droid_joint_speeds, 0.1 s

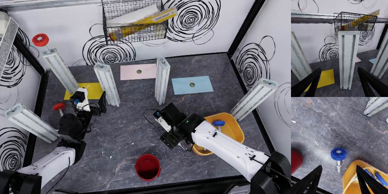R joints 39 92 63 -47 5 -8, 270 -107 96, 25 8 -96, 71 -69 13, 80. L joints -11 82 26 57 1 1, 406 224 231, 98 -21 3, -21 -98 -2, 89. Camera 15 4 865, 50 1 -87, -1 -100 -1

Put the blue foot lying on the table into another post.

[0.00, 0.00, 0.00, 0.00, 0.00, 0.00, 0.14, -0.04, 0.05, 0.07, -0.02, 0.02, -0.02, 0.03]
